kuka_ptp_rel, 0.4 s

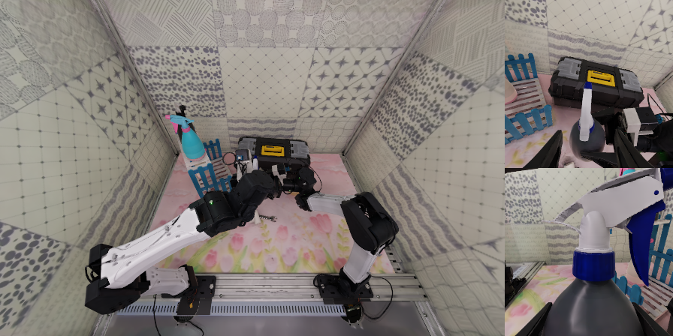R joints 27 108 56 60 -62 9, 341 28 232, 3 100 7, 100 -3 -4, 72. L joints -61 78 85 -39 -49 -37, 289 58 371, 93 -13 -36, -5 -98 21, 50. Camera -46 61 801, 64 0 -77, 0 -100 0

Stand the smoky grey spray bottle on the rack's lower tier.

R: PTP_REL {A1 0.04, A2 0.16, A3 0.09, A4 0.38, A5 0.01, A6 0.31}
R: GRIP(66.0)
L: PTP_REL {A1 -0.02, A2 0.03, A3 0.02, A4 -0.05, A5 -0.15, A6 -0.04}
